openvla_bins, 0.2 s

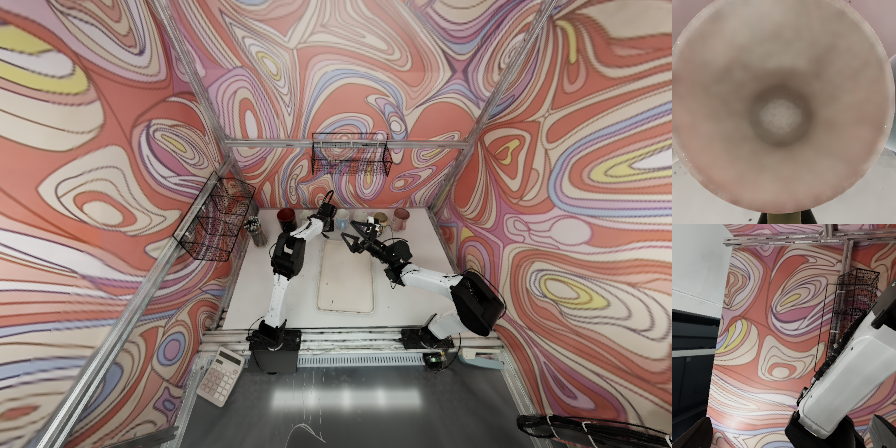R 47 21 689, -83 -55 -1, -33 48 81, 92. L -63 15 1068, -2 8 100, 100 0 2, 13. Camera 903, 1 -63 -77

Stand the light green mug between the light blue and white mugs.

128 128 128 128 128 128 255 128 127 128 129 128 128 2
